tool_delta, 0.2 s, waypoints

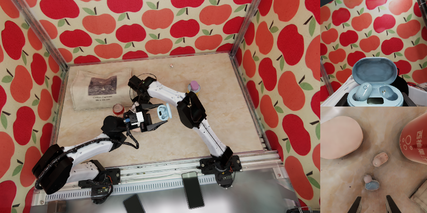R -130 931 472, -29 95 -14, -76 -14 63, 30. L -4 635 314, 92 -36 11, 24 33 -91, 59. Camera 977, -2 88 48, 100 2 0

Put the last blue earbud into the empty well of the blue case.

R499500509499500502501 L500500500500500500485
